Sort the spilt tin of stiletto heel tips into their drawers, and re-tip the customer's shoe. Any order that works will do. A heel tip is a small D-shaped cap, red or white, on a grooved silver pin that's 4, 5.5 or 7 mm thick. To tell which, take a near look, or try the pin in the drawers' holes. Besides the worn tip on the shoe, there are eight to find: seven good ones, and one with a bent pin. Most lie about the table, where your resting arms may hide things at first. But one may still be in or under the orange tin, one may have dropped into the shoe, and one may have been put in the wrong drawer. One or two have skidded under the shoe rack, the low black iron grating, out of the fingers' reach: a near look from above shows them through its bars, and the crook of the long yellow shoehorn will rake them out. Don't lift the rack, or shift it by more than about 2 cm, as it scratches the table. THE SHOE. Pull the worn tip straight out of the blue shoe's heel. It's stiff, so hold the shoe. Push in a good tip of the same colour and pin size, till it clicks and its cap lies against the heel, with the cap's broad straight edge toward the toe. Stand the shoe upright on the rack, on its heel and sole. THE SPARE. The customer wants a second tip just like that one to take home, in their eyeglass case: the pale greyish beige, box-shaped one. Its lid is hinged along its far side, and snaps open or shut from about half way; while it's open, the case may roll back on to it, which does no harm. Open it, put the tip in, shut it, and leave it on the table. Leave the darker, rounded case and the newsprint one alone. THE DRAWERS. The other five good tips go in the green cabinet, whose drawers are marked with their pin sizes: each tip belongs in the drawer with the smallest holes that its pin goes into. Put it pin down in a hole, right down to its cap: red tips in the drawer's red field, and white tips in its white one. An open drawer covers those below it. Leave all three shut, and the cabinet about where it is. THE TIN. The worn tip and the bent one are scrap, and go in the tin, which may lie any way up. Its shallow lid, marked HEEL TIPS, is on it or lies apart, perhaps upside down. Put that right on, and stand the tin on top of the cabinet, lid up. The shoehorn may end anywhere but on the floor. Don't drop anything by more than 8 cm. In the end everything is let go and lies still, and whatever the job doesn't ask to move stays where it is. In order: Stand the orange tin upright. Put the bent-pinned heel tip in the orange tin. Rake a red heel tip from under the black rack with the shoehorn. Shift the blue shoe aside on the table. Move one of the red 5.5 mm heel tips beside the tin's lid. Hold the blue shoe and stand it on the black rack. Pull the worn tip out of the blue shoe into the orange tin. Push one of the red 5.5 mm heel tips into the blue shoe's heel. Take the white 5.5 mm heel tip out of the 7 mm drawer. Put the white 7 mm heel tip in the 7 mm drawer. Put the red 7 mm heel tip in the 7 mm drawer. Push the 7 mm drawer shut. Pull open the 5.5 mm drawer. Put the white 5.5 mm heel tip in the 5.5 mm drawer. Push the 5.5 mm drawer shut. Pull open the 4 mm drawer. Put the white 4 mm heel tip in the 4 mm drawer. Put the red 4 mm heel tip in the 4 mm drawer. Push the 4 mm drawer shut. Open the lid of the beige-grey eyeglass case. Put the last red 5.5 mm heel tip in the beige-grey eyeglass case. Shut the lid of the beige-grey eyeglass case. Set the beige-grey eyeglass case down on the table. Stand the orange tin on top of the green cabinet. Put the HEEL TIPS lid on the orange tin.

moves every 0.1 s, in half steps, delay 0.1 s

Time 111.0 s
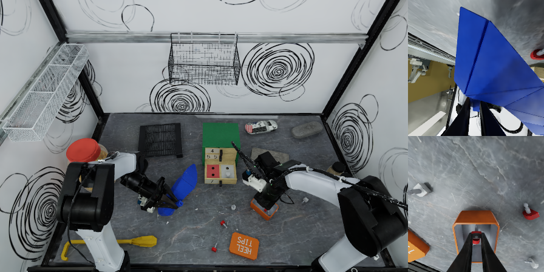C549 R552708346493600507572500569020 L474690336582549470524518595016

hold
hold
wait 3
R509470482491502495500
R521440463482504491500
